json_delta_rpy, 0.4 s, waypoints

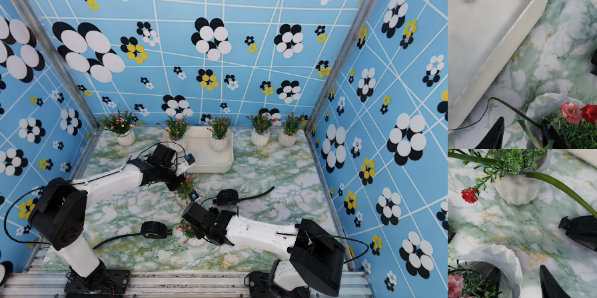R 197 -35 79, 48 26 -84, 54 -84 5, 42. L 361 62 84, 36 -40 -84, -80 -60 -6, 41. Camera -101 -96 873, 62 -1 -78, 2 -100 3

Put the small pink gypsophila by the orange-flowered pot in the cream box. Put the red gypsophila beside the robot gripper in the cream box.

{"right": {"position": {"x": 4.3, "y": 1.6, "z": -5.1}, "rotation": {"roll": -0.3, "pitch": 0.4, "yaw": 0.5}}, "left": {"position": {"x": -1.9, "y": 0.3, "z": -10.7}, "rotation": {"roll": 0.0, "pitch": 0.5, "yaw": 0.3}, "grip": 0.45}}
